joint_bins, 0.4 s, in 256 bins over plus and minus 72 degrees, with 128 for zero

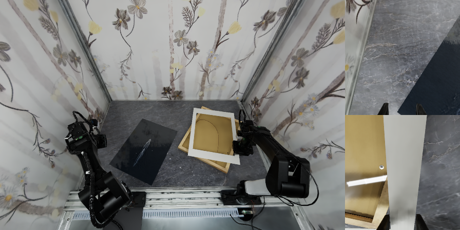R joints -7 80 51 -61 1 4, 219 -333 84, 0 -1 -100, -21 -98 1, 24. L joints 39 68 56 -48 17 23, 258 452 181, 55 8 -83, 17 -99 1, 28. Camera -137 74 880, 64 -2 -77, -2 -100 1

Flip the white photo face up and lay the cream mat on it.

128 128 128 128 128 128 54 128 128 128 128 128 128 77
